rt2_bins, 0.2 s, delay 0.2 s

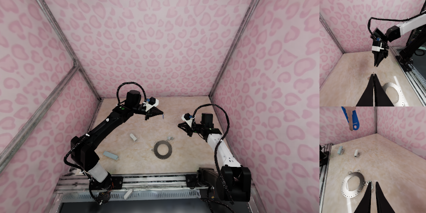R 293 -181 197, 41 82 -39, 88 -47 -6, 9. L 312 -54 325, -4 -96 -27, -100 6 -7, 2. Camera -101 -45 888, 63 0 -77, -2 -100 -1

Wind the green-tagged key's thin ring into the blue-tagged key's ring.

0 124 126 108 105 141 117 229 127 130 129 130 124 135 255
